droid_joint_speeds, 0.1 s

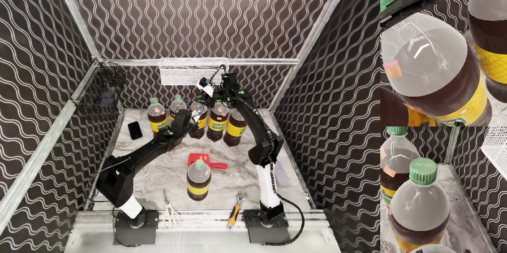R joints 22 131 145 -47 -42 -35, 505 11 334, 34 85 -40, 94 -29 17, 32. L joints -36 92 73 -5 -11 20, 425 36 260, 83 -36 -43, -53 -75 -39, 21. Camera -124 57 884, 62 -1 -78, -1 -100 0

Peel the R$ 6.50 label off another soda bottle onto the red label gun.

[0.02, -0.03, -0.04, 0.07, 0.01, 0.00, 0.67, -0.22, 0.55, 0.82, -1.38, 0.18, 0.41, 0.82]
